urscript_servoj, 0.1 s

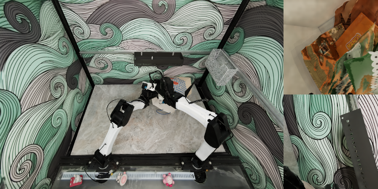R joints 35 98 81 3 7 -65, 449 -10 333, 87 45 -22, 36 -25 90, 4. L joints -35 138 98 41 25 96, 503 -139 204, 49 -87 3, 11 3 -99, 34. Camera -153 60 887, 65 0 -76, 0 -100 0
servoj([0.6028, 1.7020, 1.4200, 0.0583, 0.1279, -1.1399]) # right
rq_move(244) # right
servoj([-0.6045, 2.4104, 1.7134, 0.7223, 0.4393, 1.6819]) # left
rq_move(165) # left

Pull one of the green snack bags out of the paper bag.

rq_move(255) # right
servoj([-0.6237, 2.4433, 1.7722, 0.6886, 0.4030, 1.6641]) # left
rq_move(168) # left
